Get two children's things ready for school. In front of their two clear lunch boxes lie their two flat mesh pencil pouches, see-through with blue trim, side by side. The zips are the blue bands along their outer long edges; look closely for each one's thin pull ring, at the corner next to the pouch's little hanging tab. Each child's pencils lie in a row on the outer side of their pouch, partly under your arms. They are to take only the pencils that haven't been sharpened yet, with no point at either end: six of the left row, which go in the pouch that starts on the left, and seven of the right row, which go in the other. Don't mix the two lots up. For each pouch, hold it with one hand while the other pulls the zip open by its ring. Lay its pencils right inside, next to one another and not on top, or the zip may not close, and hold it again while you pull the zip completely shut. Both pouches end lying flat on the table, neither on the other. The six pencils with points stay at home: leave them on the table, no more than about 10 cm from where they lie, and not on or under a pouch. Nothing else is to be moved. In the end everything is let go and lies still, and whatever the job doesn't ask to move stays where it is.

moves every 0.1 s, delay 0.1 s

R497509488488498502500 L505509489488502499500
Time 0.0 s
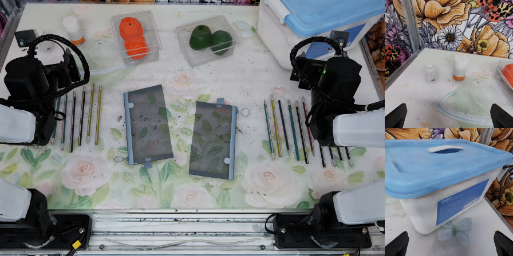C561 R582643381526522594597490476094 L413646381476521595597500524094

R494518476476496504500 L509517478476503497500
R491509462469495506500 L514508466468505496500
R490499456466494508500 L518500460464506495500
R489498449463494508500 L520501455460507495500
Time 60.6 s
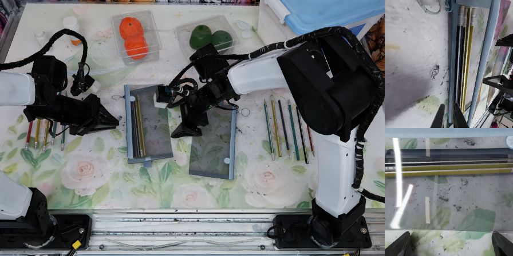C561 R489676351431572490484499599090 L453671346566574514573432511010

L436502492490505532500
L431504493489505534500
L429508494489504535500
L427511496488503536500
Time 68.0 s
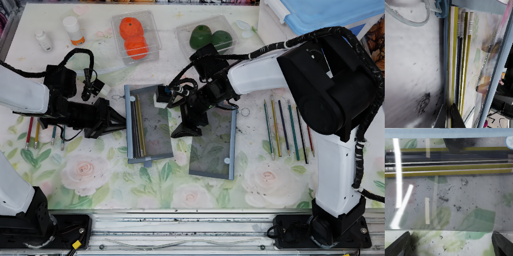C561 R489676351431572490484499599090 L461677349579560516559420509006

L502497498
L502498499
L501498500
hold
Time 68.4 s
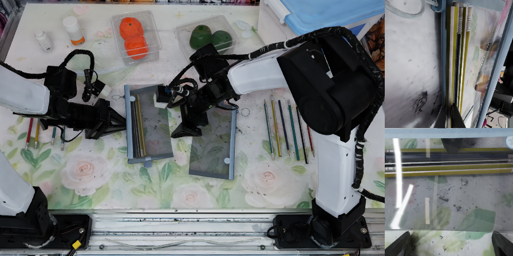C561 R489676351431572490484499599089 L462676348580559515558419509006

hold
hold
L503500504501499501495
L505501508502499501495
L508501507
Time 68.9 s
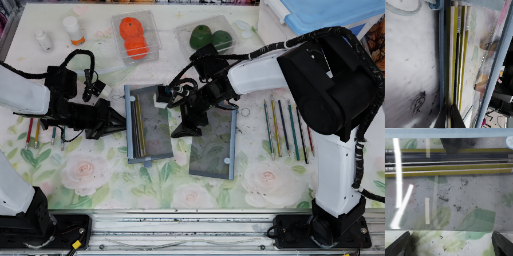C561 R489676351431572490484499599089 L463676348580558515557419509006

L507502506
L504504502500499502495
L500507498498499503495
L495506497498499506495
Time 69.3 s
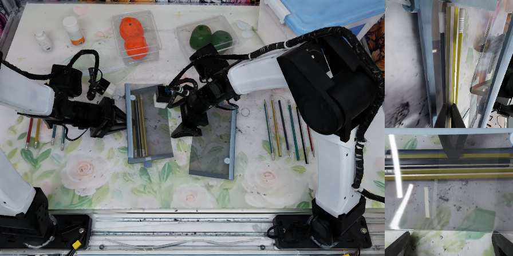C561 R489676351431572490484499599089 L465675349581557515557418508006

L491505497497499508495
L493503498498499508495
L495501501500500508495
L496499504502500506495
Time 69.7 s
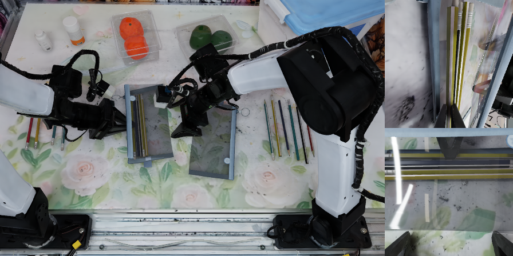C561 R489676351431572490484499599089 L465676347579559514559420511006

L497498506503500505495
L497498507503500505495
L497498507503500505495
L496498507504500505495
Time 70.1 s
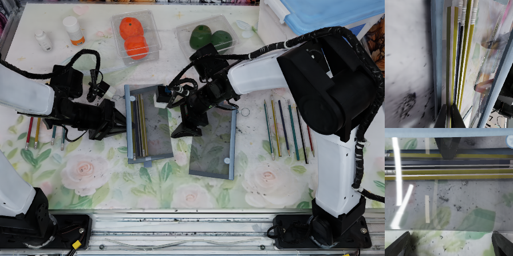C561 R489676351431572490484499599089 L465676347578561513560420511006

L496498507504500504495
L497498507504499504495
L498498505503500502495
L499499503
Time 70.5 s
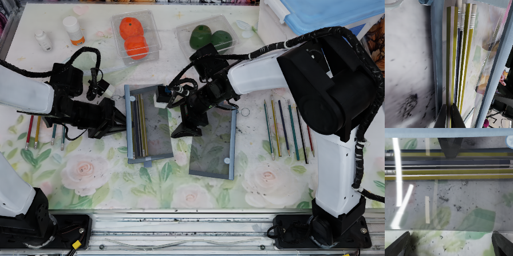C561 R489676351431572490484499599089 L464676348576563514562422510006

L500499502
hold
hold
hold
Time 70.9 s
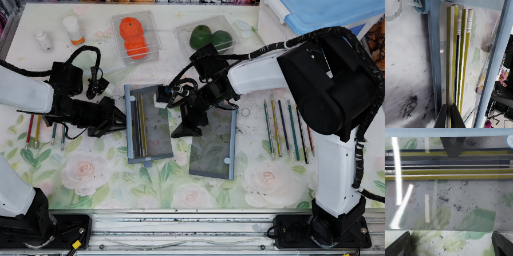C561 R489676351431572490484499599089 L464676349576563515563423509006

hold
L499501499499499501514
L498503498498499502505
L495503494497499504500
L491505490496500506500
L483499485495501507500
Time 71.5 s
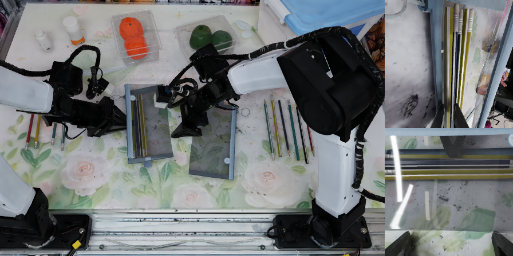C561 R490676351431572490484499599089 L463676348575564514564424509011

L476495480494502508500
L466489480494502512500
L460485479494503515500
L446489485493504522500
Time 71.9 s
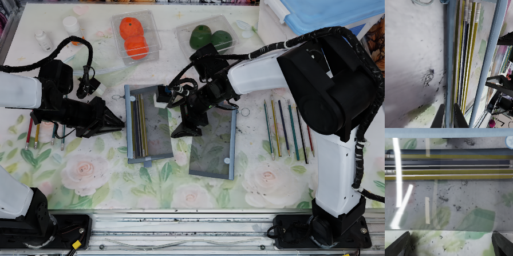C561 R489676351431572490484499599089 L456673346570571513570429510010

L434495488491506528500
L423501494490506533500
L418504495489506535500
L415509494488505536500
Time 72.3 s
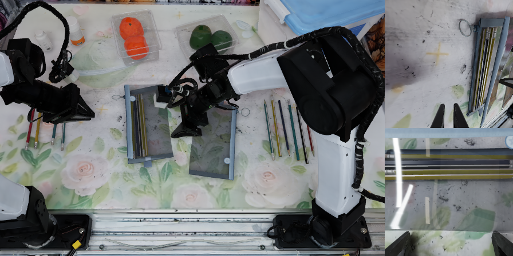C561 R489676351431572490484499599089 L436667350549586513586450509010

L414511495487505536500
L415513498488504535500
L415513503490503534500
L434514501491501526500
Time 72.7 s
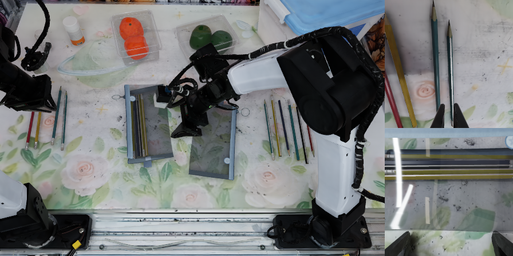C561 R489676351431572490484499599089 L411668354517598508598482509010

L451513499492499518500
L473510496494500510500
L485508496495500505500
L492506496496500503500
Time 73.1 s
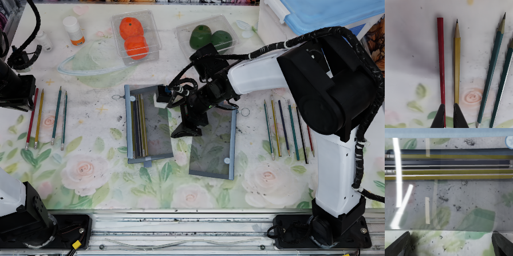C561 R489676351431572490484499599089 L397670355500600503600499509010

L495506496496499502500
L496506496496498501500
L497507495496498501500
L497506496497498501500
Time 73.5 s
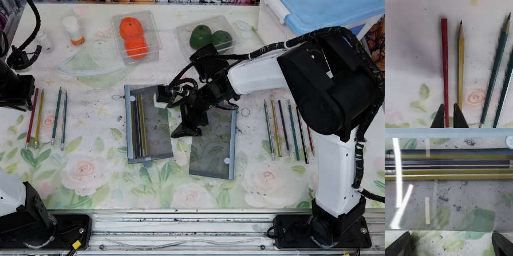C561 R489676351431572490484499599089 L396670355499600503600501508010

L498503497
L499501498
hold
hold
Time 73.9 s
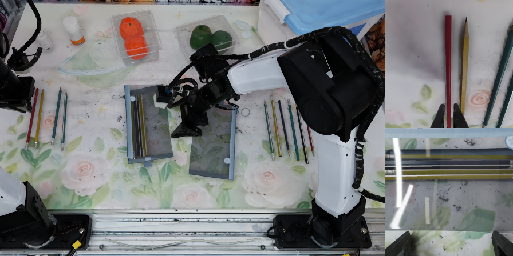C561 R489676351431572490484499599089 L395671355498600501600502509010

hold
hold
hold
hold
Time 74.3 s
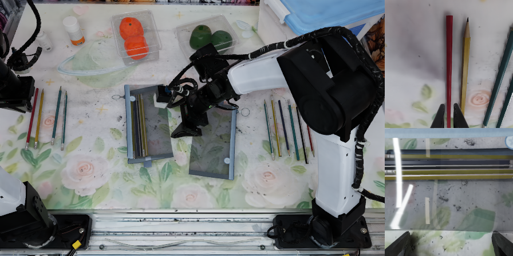C561 R489676351431572490484499599089 L395671355498600501599502510010

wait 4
L499508501501500500505
L498514504502500500505
L498518503
L499519503
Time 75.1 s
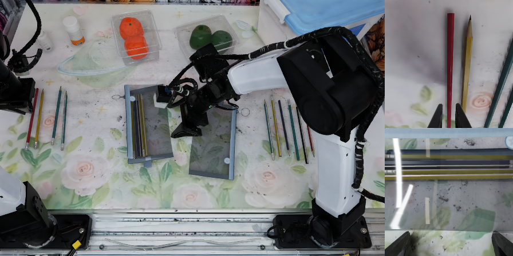C561 R489676351431572490484499599089 L395673354498600501599502510015

L500514500500501500500
L501511499
L501506499
L501504500
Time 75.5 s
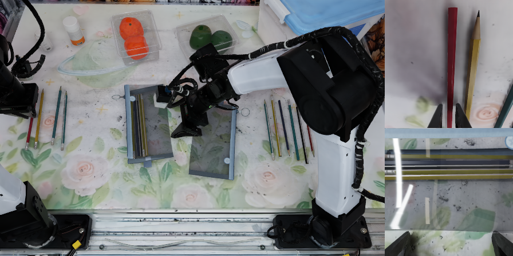C561 R489676351431572490484499599089 L395677354498600500599502511015

L500502501
hold
hold
hold
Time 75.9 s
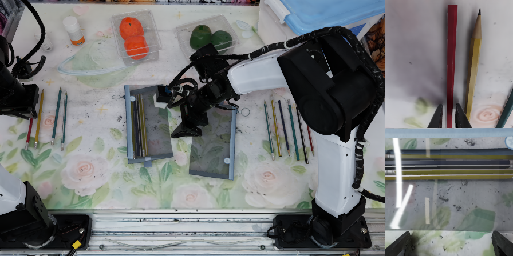C561 R489676351431572490484499599089 L395678354498600500599502511015

hold
hold
hold
hold
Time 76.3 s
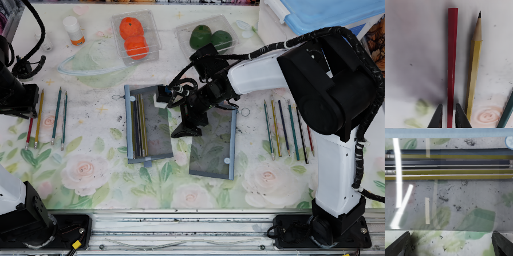C561 R489676351431572490484499599089 L395678354498600501599502510015

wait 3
L501500499499500500485
L501500499499500500485
L501500499499500500495
L500500500500500500495
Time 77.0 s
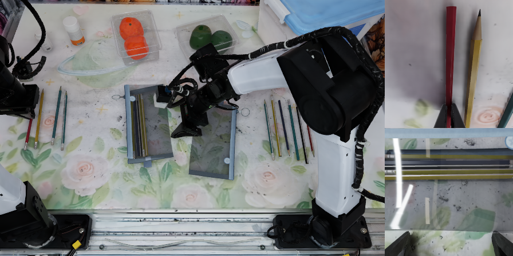C561 R489676351431572490484499599089 L395678354498600501599502510006

L500500500500500500495
L505489497499499497495
L510478494498499494495
L531473496501498484495
L551469500505498474495
L571466505511496464495
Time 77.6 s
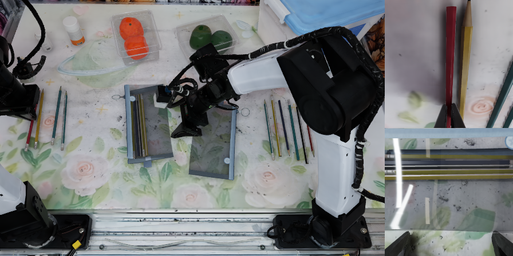C561 R489676351431572490484499599089 L399676352505600498599495510006

L585465507514496457495
L591469504514496454495
L592473504513496452495
L590477505513496452495
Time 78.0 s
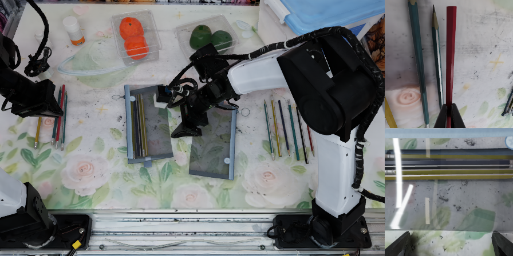C561 R489676351431572490484499599089 L421670351540591507591459510006

L588478506514496453495
L575482505513496460495
L561484507511496467495
L546490514510496479495
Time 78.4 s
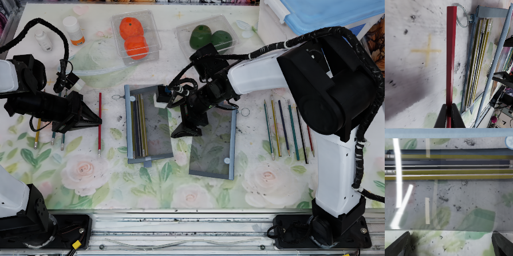C561 R489676351431572490484499599089 L446672346571569511568428512006

L538496518509497489495
L532499516507499493495
L528501512505499495495
L519503508503499495495
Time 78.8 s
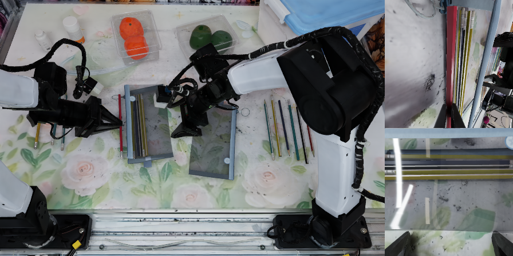C561 R489676351431572490484499599089 L458674347577562514561421509006

L514504504501500495495
L507501504501500496495
L505499502501500496495
L504496501501501497495
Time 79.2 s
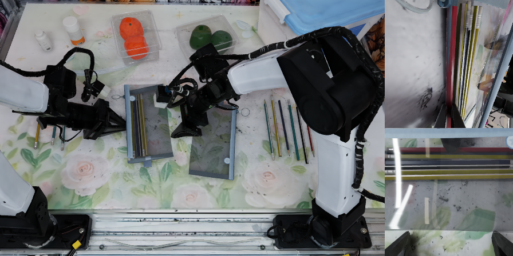C561 R489676351431572490484499599089 L461677348578561514560421510006

L504496501501501497495
L504496501501501497495
L504496501501501497495
L504496501501501497495
L504496501501501497495
L503496501
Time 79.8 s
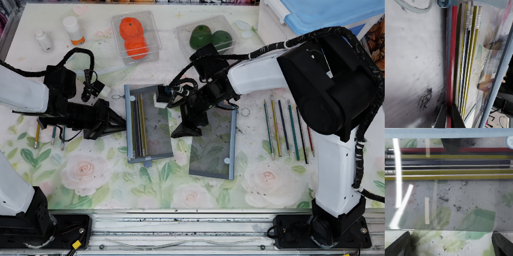C561 R489676351431572490484499599089 L461677348579560514560420509006

L503496501
L502497501
L502497501
L501497501
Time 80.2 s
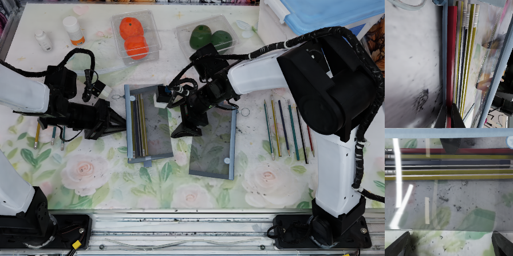C561 R489676351431572490484499599089 L462676347580559513558419509006

L500498501
hold
hold
hold
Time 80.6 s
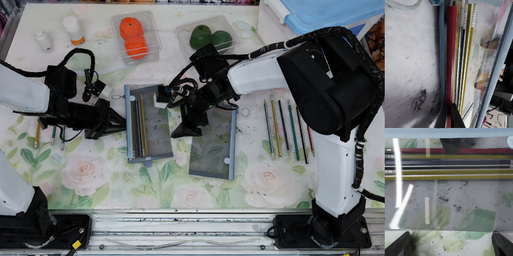C561 R489676351431572490484499599089 L462676347580558513558419509006

hold
L503500506502498500495
L506501510503496501495
L509501508502497501495
L509503503
L504505499499499503495
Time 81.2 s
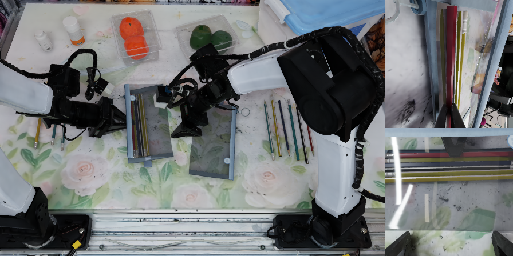C561 R489676351431572490484499599089 L464675349581557515556418508006

L500508495498499504495
L495507494498499506495
L491505494497499509495
L493504495498499509495
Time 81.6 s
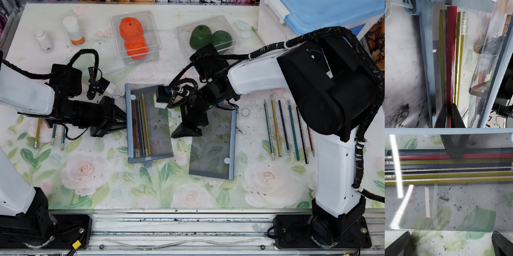C561 R490677351431572490484499599089 L465675349581557515556418509006

L495502498500500508495
L497502500501500507495
L497500502502500505495
L497499503503500505495
